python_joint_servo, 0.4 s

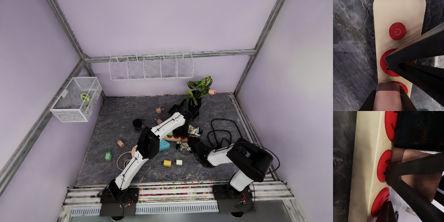R joints 44 94 24 34 32 -69, 313 -122 41, 86 10 -51, 50 6 86, 0. L joints -48 145 137 -78 0 52, 334 -75 50, 4 -5 -100, -98 19 -5, 27. Camera -111 26 876, 62 1 -78, -3 -100 -3
right.servo_j([0.776, 1.646, 0.415, 0.593, 0.554, -1.202])
right.gripper.move(0.000)
left.servo_j([-0.841, 2.532, 2.391, -1.358, -0.009, 0.913])
left.gripper.move(0.027)

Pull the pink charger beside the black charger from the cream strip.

right.servo_j([0.775, 1.661, 0.404, 0.504, 0.527, -1.204])
left.servo_j([-0.841, 2.471, 2.445, -1.381, -0.009, 0.916])
left.gripper.move(0.000)
